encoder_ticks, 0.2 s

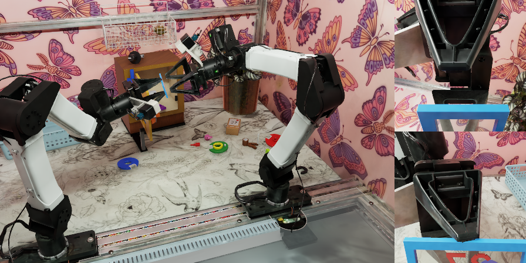R joints 20 68 62 -27 -60 -31, 232 -65 327, 9 96 -25, 100 -9 2, 92. L joints -39 86 36 70 41 76, 237 -28 312, 15 -95 27, 1 -27 -96, 40. Camera -685 148 715, 82 -26 -51, -30 -95 0
2273,2819,2752,1742,1362,1700,92,1600,3031,2456,2845,2512,2910,40

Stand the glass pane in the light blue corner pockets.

2293,2826,2744,1780,1388,1727,93,1600,3031,2456,2845,2512,2910,0
